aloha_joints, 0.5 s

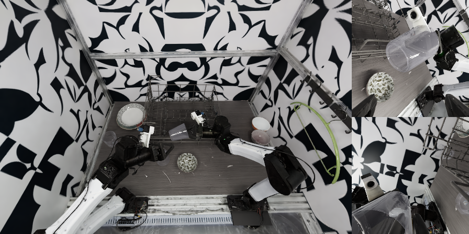R joints 31 89 47 39 -57 72, 276 20 265, 5 100 -2, 28 -4 -96, 8. L joints -33 39 46 -28 21 -42, 182 105 291, 49 -79 -36, -39 -57 72, 86. Camera -129 63 888, 63 -1 -78, -2 -100 0
[-0.582, 0.678, 0.799, -0.489, 0.363, -0.725, 0.99, 0.536, 1.547, 0.819, 0.688, -0.991, 1.256, 0.10]

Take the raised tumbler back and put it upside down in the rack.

[-0.584, 0.543, 0.539, -0.068, 0.301, -1.200, 1.00, 0.538, 1.572, 0.824, 0.779, -0.934, 1.290, 0.00]
